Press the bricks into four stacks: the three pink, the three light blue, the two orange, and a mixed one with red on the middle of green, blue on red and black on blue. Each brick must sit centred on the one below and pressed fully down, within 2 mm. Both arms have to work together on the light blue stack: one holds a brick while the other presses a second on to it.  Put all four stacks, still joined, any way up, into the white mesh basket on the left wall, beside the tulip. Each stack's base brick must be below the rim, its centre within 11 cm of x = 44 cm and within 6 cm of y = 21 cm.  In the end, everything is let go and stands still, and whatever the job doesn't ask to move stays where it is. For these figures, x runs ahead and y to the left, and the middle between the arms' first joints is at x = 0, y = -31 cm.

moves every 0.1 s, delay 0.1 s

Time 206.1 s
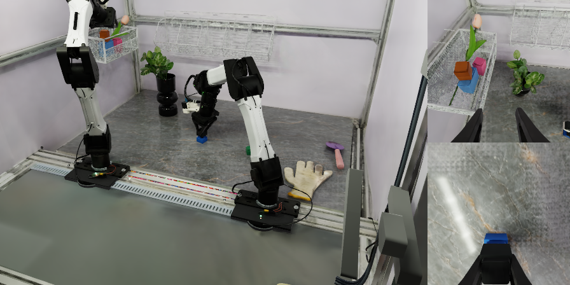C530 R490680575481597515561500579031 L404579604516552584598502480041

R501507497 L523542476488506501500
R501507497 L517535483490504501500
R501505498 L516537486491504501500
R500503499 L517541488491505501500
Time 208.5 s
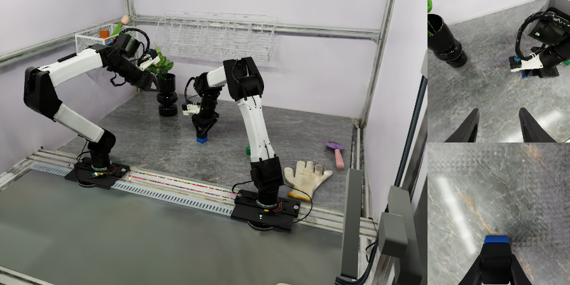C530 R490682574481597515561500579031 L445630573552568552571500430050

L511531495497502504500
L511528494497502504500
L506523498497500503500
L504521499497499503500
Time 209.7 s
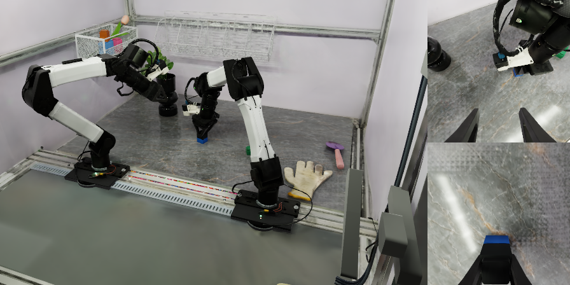C530 R490682574481597514561501579031 L452639569556568547564500423050

R499499502 L497518501497498504500
R499499502 L497517500497498504500
R500499502 L497517499497498505500
R499499502 L497514499497498504500
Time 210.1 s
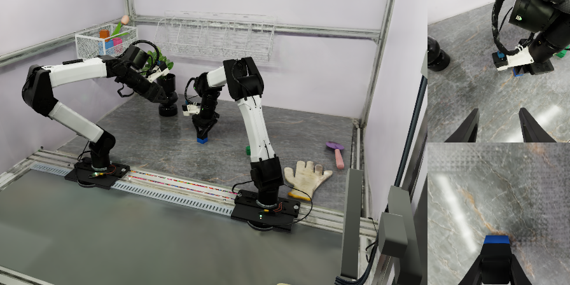C530 R490682574481597514561501579031 L453640569555569547564500423050

R499499502 L498510500498498503500
R499499502 L498506500
R499499502 L499503500
R499499502
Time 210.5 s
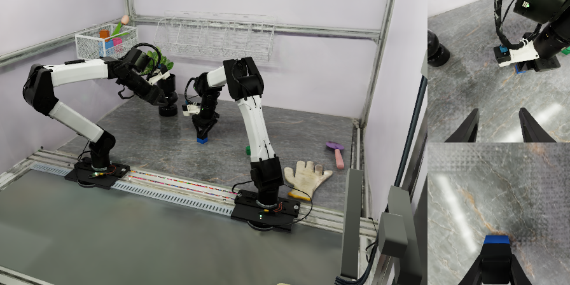C530 R490682574481597514561501579031 L452643569553571547566501425050

R499499502
R499499502
R499499501
R501504499498500498490
R502508498495500497490
R503511496494500496490
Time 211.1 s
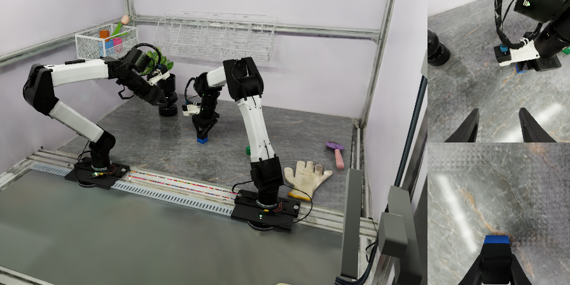C530 R490682574482597513561501579031 L452643570552571547566501425050

R504514494493500495490
R505515491495500497490
R507517490498500498490
R507518489501500499490
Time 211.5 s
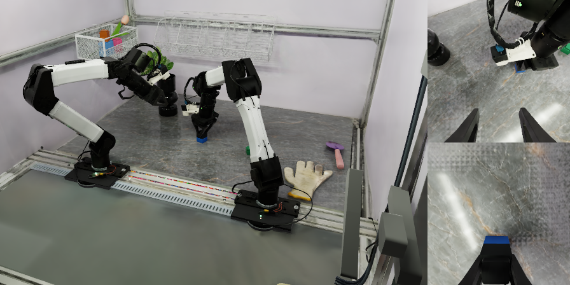C530 R490682575483598511561502579031 L452643570552571547566501425050

R507519489502500500490
R507519490498500498490
R507519491493500496490
R506519490492500495490
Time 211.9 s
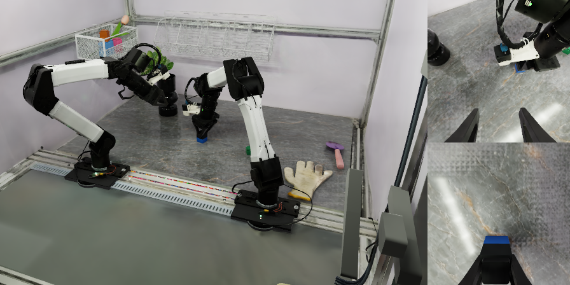C530 R490683575480597516561500579031 L452643569552571547566501425050

R506519490493500495490
R503509492497500498490
R502499496501500501490
R502500496
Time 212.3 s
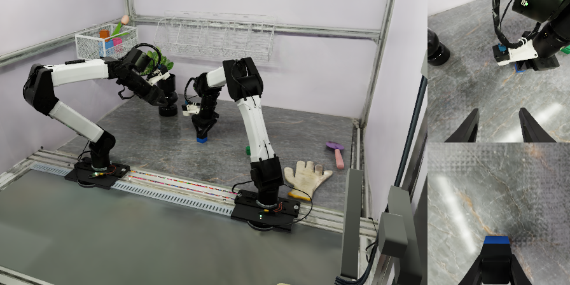C530 R490683575481597514561500579031 L452643569552571547566501425050

R503501496
R502501496
R502501496
R502501496
R502501496
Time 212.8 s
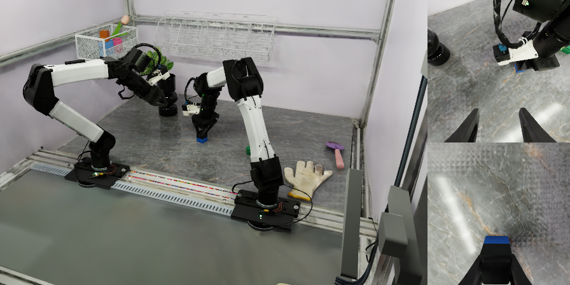C530 R490683575481597515561500579031 L452643569552571547566501425050

R502501496
R502501496
R502501496
R501501496
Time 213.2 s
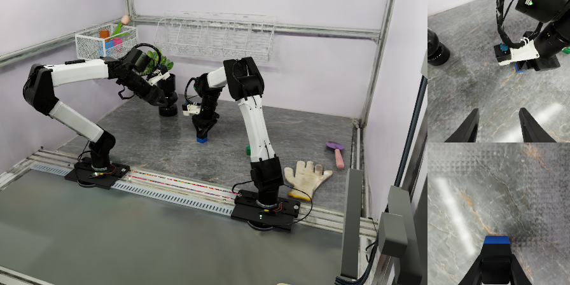C530 R490683575480597516561499579031 L452643569552571547566501425050

R501501497
R502501497
R502501497
R501501497
R501501498
R501500498
R501501498
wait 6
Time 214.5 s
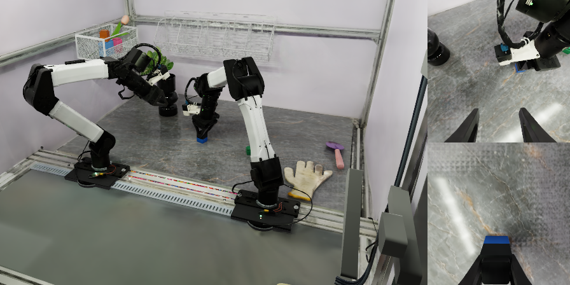C530 R490683574480597516561500579031 L452643569552571547566501425050

hold
hold
R502487499500501500490
R503474498500502500490
R514465490500509500490
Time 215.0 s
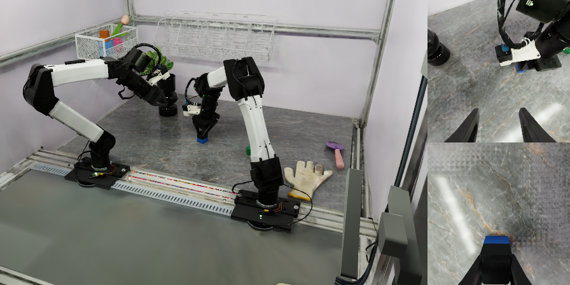C530 R491683573481597514561500579031 L452643569552571547566501425050

R523457488503516501490
R529459488506522503490
R533467489508525503490
R522478499508520504490
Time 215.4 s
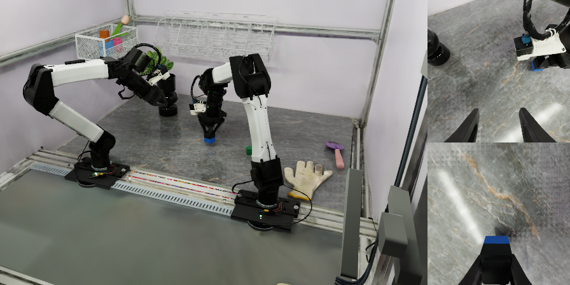C530 R500676563487599510571502571031 L452643569552571547566501425050

R521485500509521503490
R522486501510522504490
R517485504510519504490
R519480506512520504490
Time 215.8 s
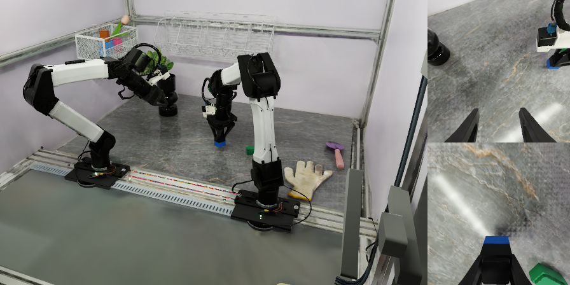C530 R509676554491599509583502556031 L452643569552571547566501425050

R521480506513522504490
R518484505511519504490
R521483504511520503490
R523484504512522503490
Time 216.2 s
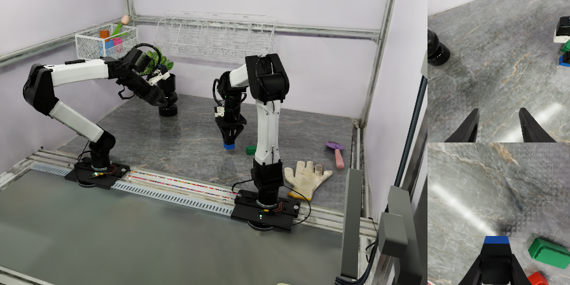C530 R517675549494599512592501540031 L452643569552571547566501425050

R519486505511518503490
R522485504511520503490
R524484503512522503490
R520486504511519502490
